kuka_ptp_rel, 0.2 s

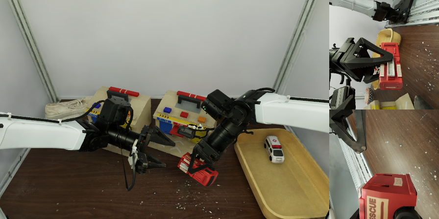R joints 43 98 76 -54 -39 -3, 195 -79 157, -27 59 -76, 69 -43 -58, 48. L joints -43 98 58 8 56 96, 214 5 190, -22 -93 -30, -29 35 -89, 68. Camera -177 16 669, 78 -1 -63, -1 -100 0

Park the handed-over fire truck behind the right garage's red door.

R: PTP_REL {A1 0.05, A2 0.07, A3 0.19, A4 -0.35, A5 0.01, A6 -0.26}
R: GRIP(3.8)
L: PTP_REL {A1 0.03, A2 -0.08, A3 -0.45, A4 0.71, A5 0.07, A6 -0.26}
